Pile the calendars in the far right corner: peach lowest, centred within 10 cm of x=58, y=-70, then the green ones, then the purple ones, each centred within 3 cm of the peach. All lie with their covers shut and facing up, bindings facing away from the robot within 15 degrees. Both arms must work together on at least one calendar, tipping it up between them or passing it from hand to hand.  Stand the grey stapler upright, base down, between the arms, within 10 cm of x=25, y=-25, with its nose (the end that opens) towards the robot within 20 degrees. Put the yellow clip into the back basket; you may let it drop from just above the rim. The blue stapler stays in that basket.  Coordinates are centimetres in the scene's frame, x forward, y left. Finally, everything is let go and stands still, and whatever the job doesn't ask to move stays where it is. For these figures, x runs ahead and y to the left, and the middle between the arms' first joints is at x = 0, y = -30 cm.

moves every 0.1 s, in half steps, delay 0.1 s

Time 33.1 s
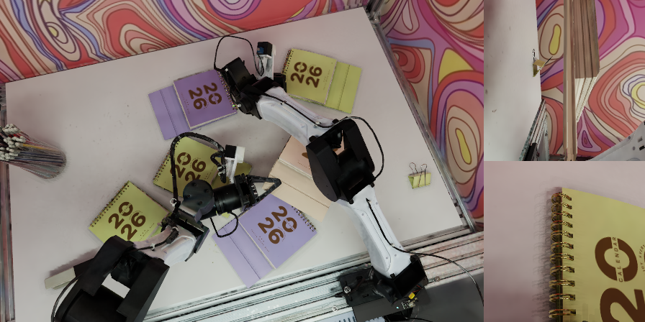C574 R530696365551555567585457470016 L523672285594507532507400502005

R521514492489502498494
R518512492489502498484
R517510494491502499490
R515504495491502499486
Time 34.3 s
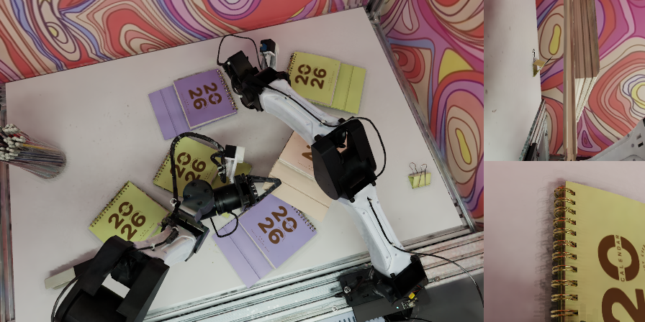C574 R533694362552563558584451478014 L523672285594507532507400502005

R492360518524502503490
R490342524530504504490
R494366522530504504490
R499348513527500497490 L527492502497488505496
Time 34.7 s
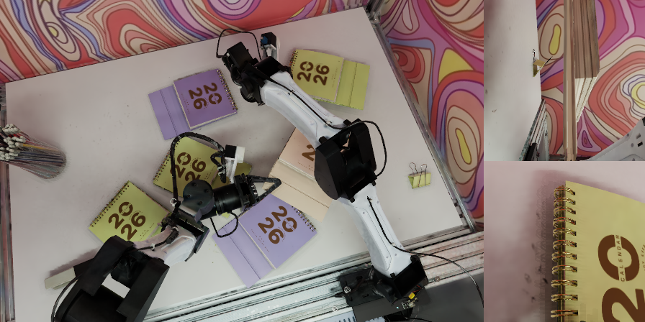C574 R533687361552565555584450480014 L523672285594507532507400502005

R505340503522496490490 L553484505493476512496
R504346505526496492490 L548484505494478510496
R498352515533496496490 L525490512496482507496
R496354514533496496490 L506506522495480509496
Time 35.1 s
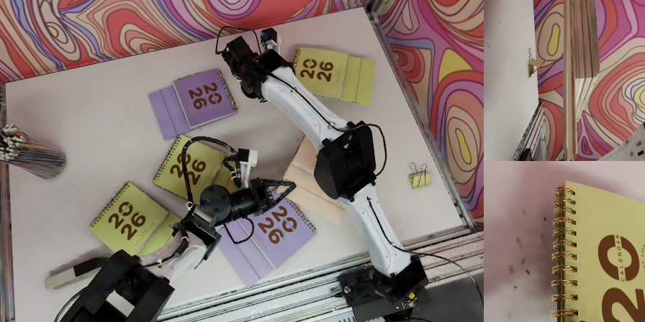C574 R534683359554566552582445485014 L531668282593509535509400503005

R497352517536498498490 L494518526492480509496
R495348520538500502490 L495514520493486508496
R492348525542500504490 L495504516498490503496
R491346527544500505490 L498498511499494502496
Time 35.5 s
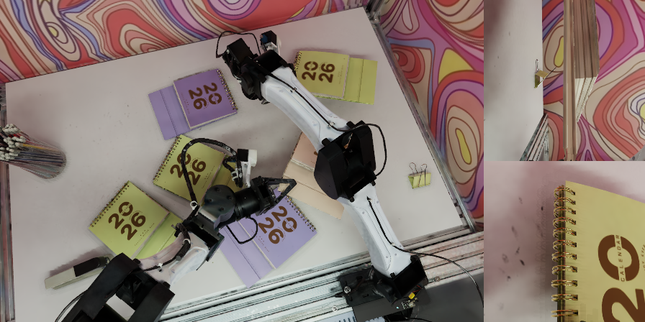C574 R535683358555566550581442488014 L531670285590513541512401506005

R491350527544500505490 L499496509
R491350527545500506490 L499496509
R494356529544502505490 L499494506
R513356505535504504490 L524496507493488500496
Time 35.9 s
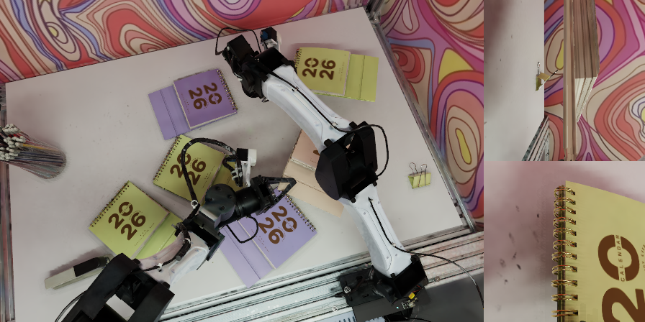C574 R534679359554565553581443486014 L531670286590514542512401507005

R533374475519506499490 L551500509484480500496
R541410462506506497490 L559502507481480501496
R554442448497508494490 L553514520472480500496
R562470441490510494490 L541536540464476502496
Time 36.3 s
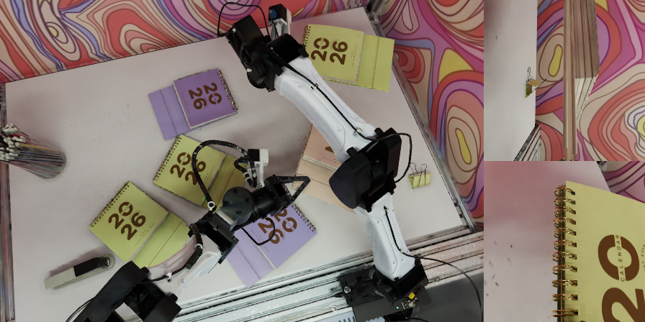C574 R537660357552561560583448480014 L539666285588514546510401510005

R558484444487510495490 L529550545463478504496
R557478443489510498490 L525570561469476505496
R561474443489512503490 L522590569471478506496
R560478440488512505490 L525592568474480508496
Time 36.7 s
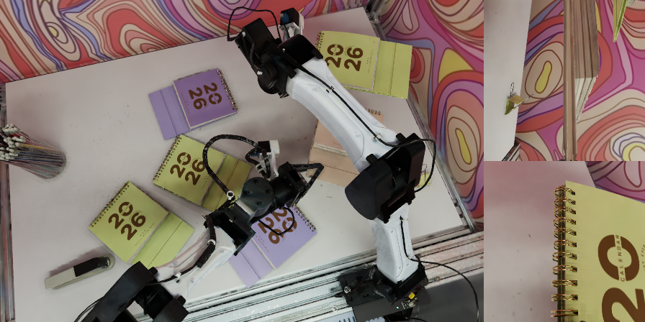C574 R543656349555562555581445482014 L545664293583516553506402520005

R563478440490512506490 L525584572480480507496
R562484434487512506490 L522572578486478504496
R558488437487510506490 L518564576489480503496
R558488437487510506490 L513568580491478504496
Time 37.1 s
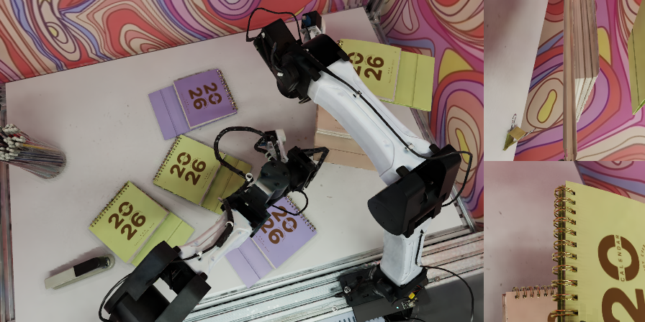C574 R552650341556566550582446481014 L550669305578519560504403525005

R560488433487510506490 L510572582491476504496
R557492434485510505490 L509572579491476504496
R540498452489508503490 L503572585493474505496
R524508470492506502490 L498572587491472507496
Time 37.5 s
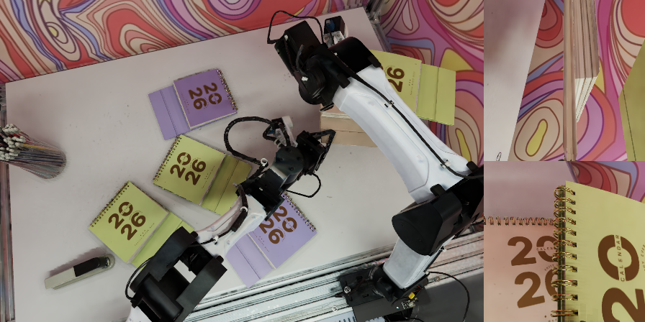C574 R560646333556569546582447480014 L555670316572517567500403524005

R512518484493506500490 L493570587493472505496
R510522487493506500490 L485570565490478506496
R510518487493504500490 L479570555489480507496
R509518489493504500490 L480570551489480507496
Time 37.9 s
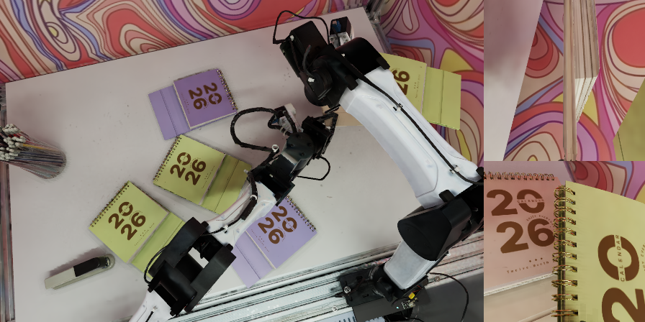C574 R561645331555570545583448480014 L557671327565515574497403522005

R508516491494504499490 L482566550491482507496
R506508494 L484566544491482507496
R505506496 L482570538490484506496
R502506497 L482570534490486506496
